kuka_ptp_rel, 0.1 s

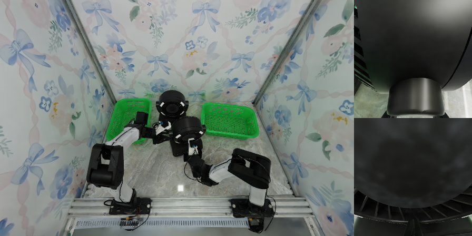R joints 63 111 37 58 51 11, 304 3 110, 96 19 -19, 20 -98 1, 0. L joints -8 93 59 -27 54 57, 335 122 156, 17 -85 -51, -98 -19 -1, 40. Camera -114 76 882, 63 0 -78, 0 -100 0

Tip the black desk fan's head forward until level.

R: PTP_REL {A1 0.70, A2 -1.76, A3 -1.81, A4 0.39, A5 0.21, A6 -0.33}
L: PTP_REL {A1 0.08, A2 0.03, A3 0.03, A4 -0.20, A5 -0.10, A6 0.17}
L: GRIP(76.5)
